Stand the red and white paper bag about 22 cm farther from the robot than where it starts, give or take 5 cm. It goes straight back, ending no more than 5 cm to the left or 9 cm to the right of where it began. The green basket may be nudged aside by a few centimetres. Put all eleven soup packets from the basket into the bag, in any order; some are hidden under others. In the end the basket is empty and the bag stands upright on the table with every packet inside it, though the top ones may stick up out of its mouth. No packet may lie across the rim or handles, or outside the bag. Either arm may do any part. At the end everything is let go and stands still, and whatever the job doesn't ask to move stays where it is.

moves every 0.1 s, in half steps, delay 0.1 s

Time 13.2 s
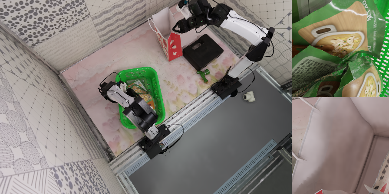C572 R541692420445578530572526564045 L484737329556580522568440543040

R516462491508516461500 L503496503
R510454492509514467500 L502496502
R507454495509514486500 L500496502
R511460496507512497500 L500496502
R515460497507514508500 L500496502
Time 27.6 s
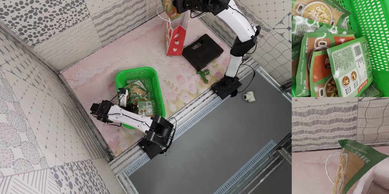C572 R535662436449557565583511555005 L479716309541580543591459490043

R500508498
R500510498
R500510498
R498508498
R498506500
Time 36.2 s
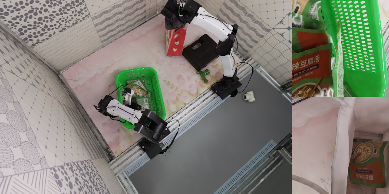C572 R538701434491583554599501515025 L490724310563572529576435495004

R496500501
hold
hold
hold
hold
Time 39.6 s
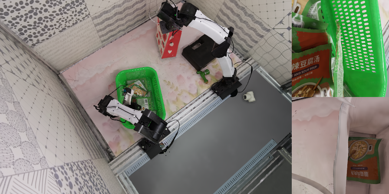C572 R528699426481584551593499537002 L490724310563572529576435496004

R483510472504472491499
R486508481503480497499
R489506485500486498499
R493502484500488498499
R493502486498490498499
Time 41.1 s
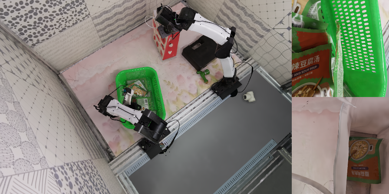C572 R525701423476583550587495549002 L490724310563572529576435496004

hold
R504504501
R504502501
R504504501
R504502501
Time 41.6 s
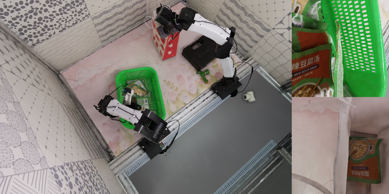C572 R524701423476583550586495550002 L490724310563572529576435496004

R504502501
R504502501
R504502501500502498525
R504504501500502498525
R505500503502502498517
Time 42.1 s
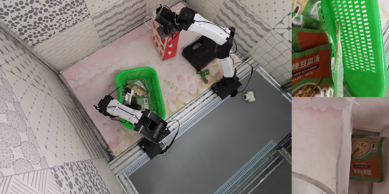C572 R524702421475584548586496551017 L490724310563572529576435496004

R510494510507504497500
R513482505507504497500
R517470497507504497500
R521460490507504497500
R519452486508504500500
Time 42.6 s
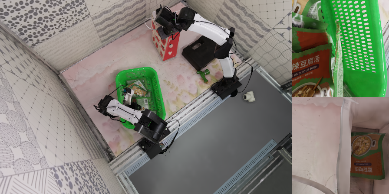C572 R524701420476585546586497551025 L490724310563572529576435496004

R523444480509504504500
R525438479511504506500
R528426475514504511500
R530402474516504520500
R528404485516504522500
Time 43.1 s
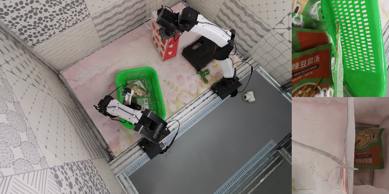C572 R525696414475585547586497552025 L490724310563572529576435496004

R527418498514506519500
R523440509514506513500
R516460512510506508500
R514468511511504506500
R512468511509504506500
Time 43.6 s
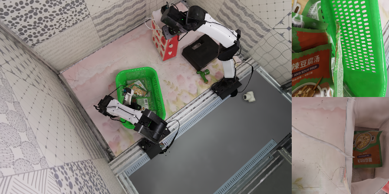C572 R527689411470582549586500551025 L490724310563572529576435496004

R512468509509504506500
R507470508507502508500
R505476505505502505500
R502484502
R498494502
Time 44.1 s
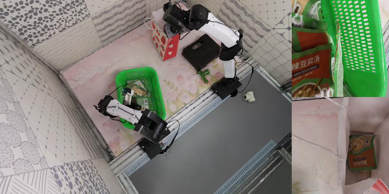C572 R529685413469579553587500550025 L490724310563572529576435496004

R498504500
R498506500
R498506500
R498508500
R498510498
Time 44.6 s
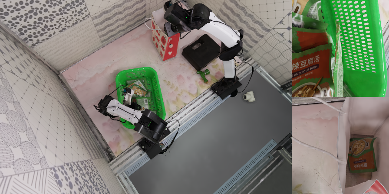C572 R529683413468578554587501549025 L490724310563572529576435496004

R498510498
R498510500
R496510499
R496510499
R504484472507474497515 L491486543520506510497
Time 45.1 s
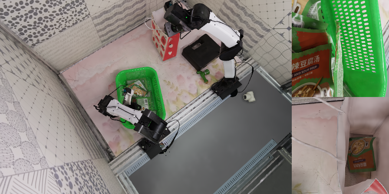C572 R529683413469578554587501549025 L490724310563572529576435496004

R513460448515452497515 L480470584543512521497
R520438425523430499508 L480448625561518529497
R521404412527420510500 L483434646575522530497
R518400414528416514500 L499418649582524528497
R514416415529414510500 L507406649587526525497
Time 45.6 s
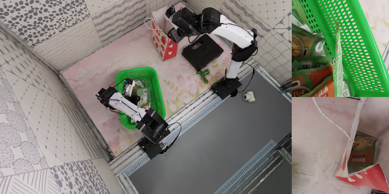C572 R534679403458576549568491573040 L488718325558571539581448474004

R508442414528412504500 L524392640588530521497
R505458411528410502500 L536378630590532517497
R507466408528410502500 L553368616589536513497
R512468404528408504500 L564360604590538511497
R515470401527408506500 L580350586591542507497
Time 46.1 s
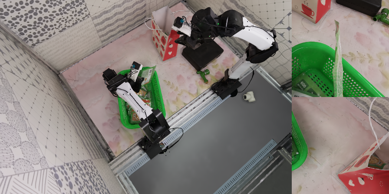C572 R538670388438571533524478594040 L495703347561556556577476440004

R515474399527408508500 L589344574589544505497
R518486397527408508500 L565378549569532502497
R518496397527406506500 L537414528551520503497
R510494424519430508500 L514448513533508501497
R503488449510454510500 L507460508524506501497
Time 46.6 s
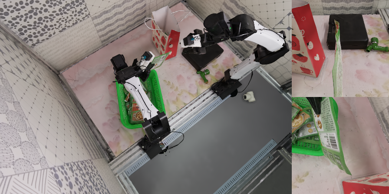C572 R542670372429570508475464590040 L506687358572538558563499422004

R498486471504474511500 L505464507522504503497
R498484479502484511500 L505464505522504503497
R500484482500488510500 L503468505520502502497
R499482484498490510500 L502476502514502503497
R501484488498492508500 L502490502508502502497
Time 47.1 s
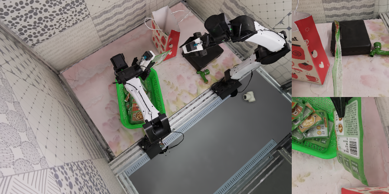C572 R541670369427569502464460584040 L506683359573533560562506422004

R500490492499496506500
R499496496 L499504504
L500506502
L500506502
L500506502
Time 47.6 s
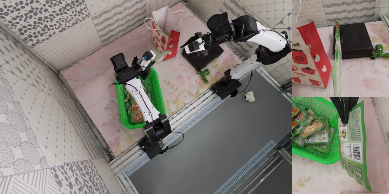C572 R541668367425566499463459584040 L507682359573532561562509422004

L500506502
L500506502
L500506502
L500506502
L500504502
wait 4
R479524502479494492500 L511512488499504506497
R458544503460488485500 L521524476498510510497
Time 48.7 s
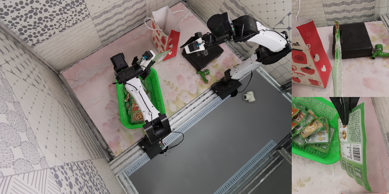C572 R541668367425566498463460584040 L507683359573532560561508421004

R440562502445484480500 L529534467499514514497
R434568494437482480500 L535542460499516516497
R444550474449484489500 L525536467497510514497
R452528465465488499500 L516522473498506510497
R460518467480492506500 L506508481499500506497
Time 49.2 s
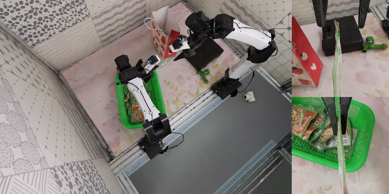C572 R531682368435572476455489589040 L511687356576537554554512417004

R462524469487494503500 L503506484
R470522479491496502500 L503506486
R478516489494498501500 L502506488
R489508496494500501500 L502506490
R493506494 L499504494
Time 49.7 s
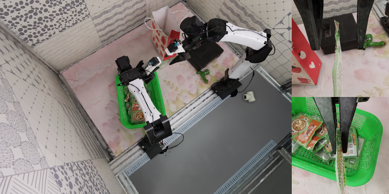C572 R526685364434569471453491588040 L512688354575538554553513416004

R495508495494500499500
R497508495495498497500
R499506496
R499504496
hold
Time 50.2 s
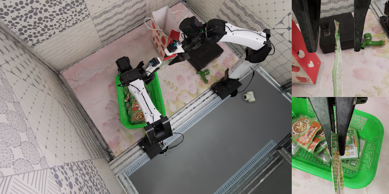C572 R525685364434569470453493588040 L512688354575539554553513416004

hold
hold
R502498500500500500460
R502498502500502500460
R500498502500502500483
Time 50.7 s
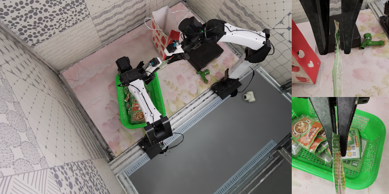C572 R525686363434569469452494588011 L512688354575539554553513416004

R499498504
R499498504
R499498504
R499498504
R499498504
R499498504
R499498504
R499498504
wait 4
L468486477500502502529
L434472453501502504529
R504460538497522505497 L424494445500508529520
R510422570492540509497 L445528441498518549500
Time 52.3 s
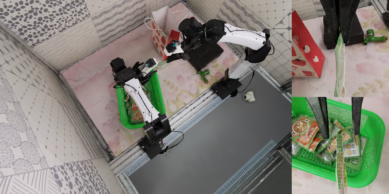C572 R525686364434570471455495589004 L504686351572541556555517418031

R518394598487558512497 L474562441482526566500
R525388612485566513497 L472576447470526573500
R532410611482570508497 L463578453459524577500
R534426609480572506497 L460578457451522577500
R532442611480574506497 L454580456445518578500
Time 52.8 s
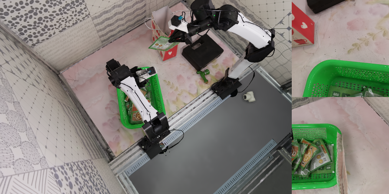C572 R527666384421561496494499600004 L498693344558570542535525410031

R527456614481574504497 L448584456441516577500
R522480619479576504497 L442582453439516575500
R519496623477576501497 L438578454437514575500
R521510623477578501497 L437574452437514575500
R521510623479578504497 L437574448439514577500
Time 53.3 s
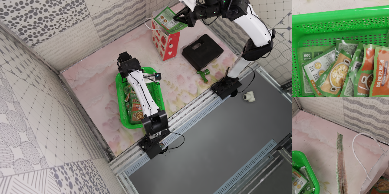C572 R532655407423557528542513590004 L493705339524597510513507401031

R523518623480578506497 L436574446442516580500
R527526624482578506497 L431570449445518584500
R527542624482578506497 L439544471466512566500
R527552624482578506497 L452520488480504545500
R519542586487556503497 L463500500494498527500
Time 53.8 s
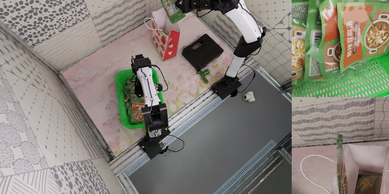C572 R537658430441558556579526556004 L489717331484596478502478402031

R512526550494532501497 L475498501496498518500
R509510516498514498497 L484500501495498513500
R507500506 L486500499496500511500
R505500503 L492502500496500507500
R502508502 L496500499
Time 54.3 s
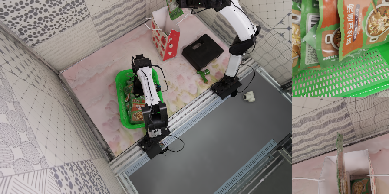C572 R539662438452559564588530538004 L486717332476594477505477403031

R500508502501498494497
R500508502
R498508502
R498508502
R498506502
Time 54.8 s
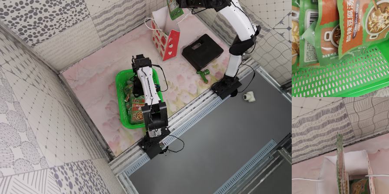C572 R539662439452560565588530537004 L485717332475594476505477403031

R498506502
R498506502
R500504500
hold
hold
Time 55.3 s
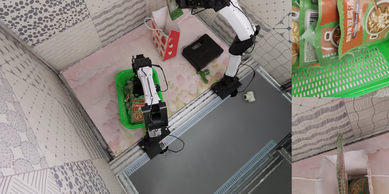C572 R539663439453560564588528538004 L485717332475594476505477403031

hold
R500496498
R500496500
R500494500
R500494500
R495520493497500495498 L499530494485500493512
R491546486494500491498 L501558488470500486512
R490576490484500486498 L500584482457500479507
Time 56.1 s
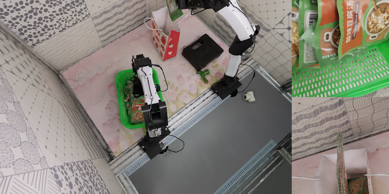C572 R539665439454562564589526538004 L485719332475593474505474404040

R490584490478498489498 L501592474452500476500
R488576498475500495498 L499578467463500480500
R483584503468500495498 L499562465475502484500
R476594507468500495498 L497544465490502490500
R472612508467500493498 L496538471497500493500
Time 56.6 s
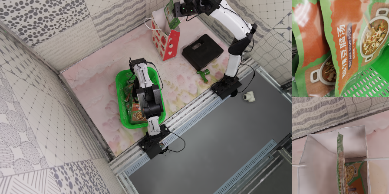C572 R537681438460573555591522535004 L485735328485586451500450413043

R469610502467498491498 L493538474
R465594501471498494498 L492534478
R465576503472500496498 L493522486
R467562503472500496498 L493510494507500497500
R478534499478502499498 L494500501506500499500
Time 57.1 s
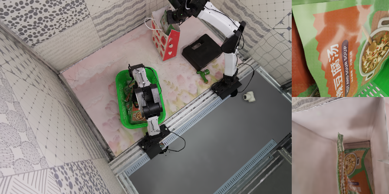C572 R532700440466584542592521532004 L485742324487584448499447415043

R491520494484502501498 L494498501506500499500
R504512489488502499498 L494498501506500499500
R504506489490500500498 L494498501506500499500
R504504491492500500498 L496500499
R504504491492500500498
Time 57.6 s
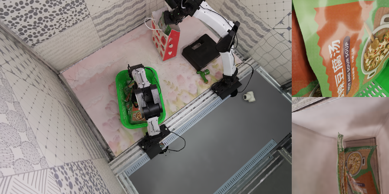C572 R530703440467586538593522531004 L484741324487585450499449414043

R503502495
hold
hold
hold
R498504500
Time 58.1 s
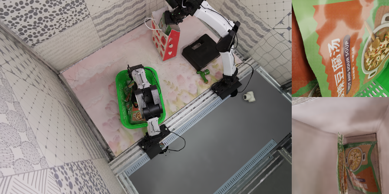C572 R531703439466587535592523530004 L484741324487586450499450414043

R498504502
R498504502
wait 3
R500500502502500500528 L502500502500500500460
R500500502502500500528 L501502504500500500460
R506466491505500505519 L500504508500500500477
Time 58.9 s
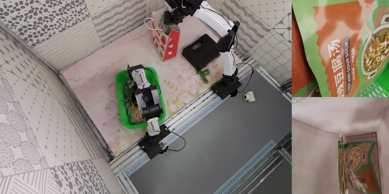C572 R530703439467588535593523530020 L484741324487586450499450414015

R516434483508500510500 L501508513500500500494
R534416448513490499500 L502498511496498501495
R553400415519478488500 L501488504489498502495
R574400381522462474500 L502460509500498508500
R590412366525450460500 L501436513512498513497
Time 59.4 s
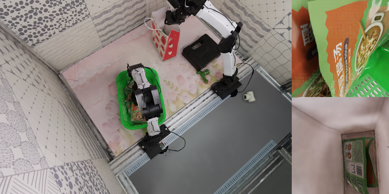C572 R533696433466587536591521535030 L484739323487584447499447415004

R579446408520464465500 L501410523530498521497
R561482454512480472500 L502384531545498528498
R539506490507492479500 L500370529551498531498
R527512500504496482500 L501370525549498531498
R521504498504496489500 L497414514530498523498
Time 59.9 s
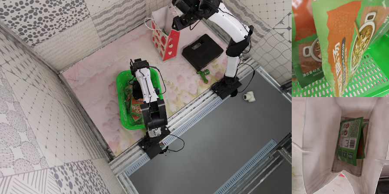C572 R541686419469587538585507553030 L485720327477593471505471404002

R518502500504498491500 L495454505513498515498
R514500501503498495500 L494488501500498510498
R511496498 L495496505498498508498
R509494498 L495496505498498508498
R507490497 L495496505498500508498
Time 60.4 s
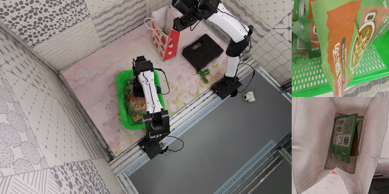C572 R543688419474589538584502554030 L485712327472594480507482402002

R504486499 L497496505
R500490498 L496498507
R498496500 L497498505
hold
R496502501
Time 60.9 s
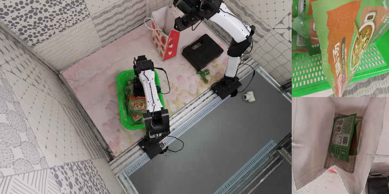C572 R544687419473588539584502554030 L485712328469593479508481402002

R496500501
hold
hold
hold
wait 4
R498504502
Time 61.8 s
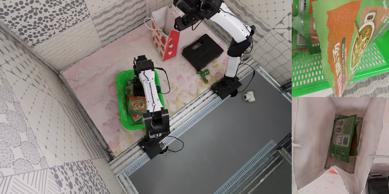C572 R544686419472588539584503554030 L485712328469593479508481402002

R498506500
R498506500
R541490470488514518510 L501492541522496511498
R584474440476526538510 L503482584546492524498
R610450415465536558506 L510468619569488533498
R608412413463542578500 L512456635582484536498
R581408417458542583500 L518440635591478532498
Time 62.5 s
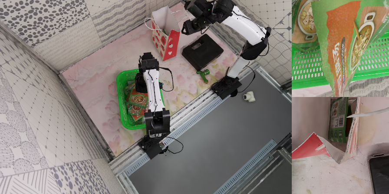C572 R557685410466588534589518543040 L488710337460592494509498400002

R561432423449538577500 L525424632597476527498
R536450428440532569500 L533410626601474517498
R523456431437528566500 L540400621604472510498
R506448434434524568500 L546388612608472502498
R495442438432520569500 L552380603609472497498
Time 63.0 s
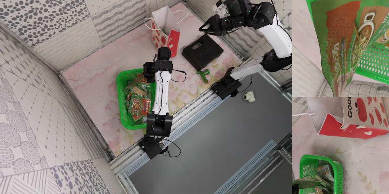C572 R570671397436572525576565508040 L497701355448579532513545411002

R473438445428516569500 L557370590609472486498
R457436452427512566500 L559364580610472480498
R425438466423504563500 L562358566610472472498
R405436476423500563500 L562352556609472466498
R425448486445498550500 L561348541609474458498
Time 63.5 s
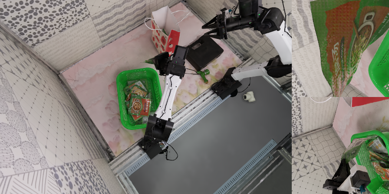C572 R564661388414550509545583468040 L512687367448557563524581446002

R453460488466496534500 L559344529608474451498
R476472489483496521500 L561344513606476445498
R490476488493494515500 L561342501605476438498
R494484489496494509500 L535372499582480450498
R497490487499494506500 L507402497561482462498
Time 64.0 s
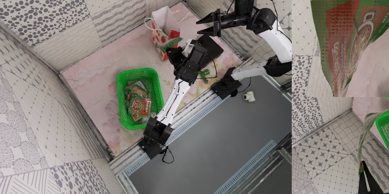C572 R556656388407537503531581451040 L528671370453534582546588490002

R500494490499496504500 L486430499542484474498
R502496492 L484444497533488480498
R501498494 L486450497528490483498
R501498496 L486452497526492485498
L488458498523494487498
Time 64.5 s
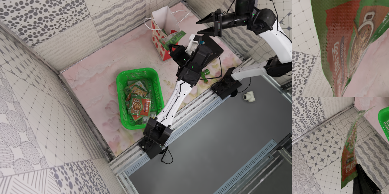C572 R556655387406535501530582451040 L529665370451526583553585504002

L494468501519496490498
L499482504512498492498
L501496506
L503504505
L503506505
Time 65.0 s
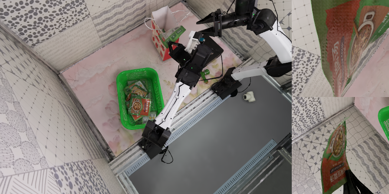C572 R556655387406535500530582451040 L528660370451521585558580514002

L501508504
L502508502
L502508502
L503508503
L503508503
L503508503
L503508503
L503508503
L502506500
L500504500
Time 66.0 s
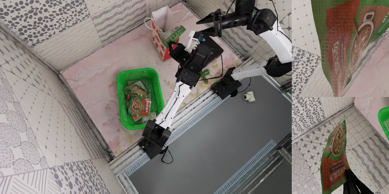C572 R556655387406535500530582451040 L528660370451521585558580514002

hold
hold
hold
hold
hold
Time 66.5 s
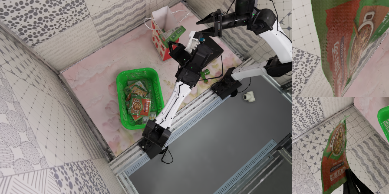C572 R556655387406535500531582451040 L528661370451521585558581513002

hold
R486518516483504492500 L515508497501500506498
R475538531467506483500 L530516494499500512498
R461550539459508479500 L540520492500500518498
R456556536457508479500 L549512492504498519498
R455556521464506484500 L532500494507496514498
R460536508475506493500 L515490497509494508498
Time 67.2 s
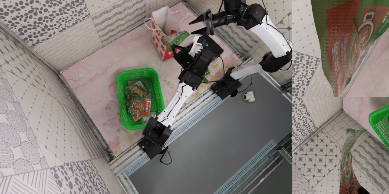C572 R550663392411545497537569438040 L533666369451520585551586509002

R461520502484504499500 L503482497508494502498
R457520501489504502500 L501482496508496500498
R465520509494504501500 L503486497506498499498
R477516512496506501500 L505486497506498499498
R487510514496506501500 L505490497
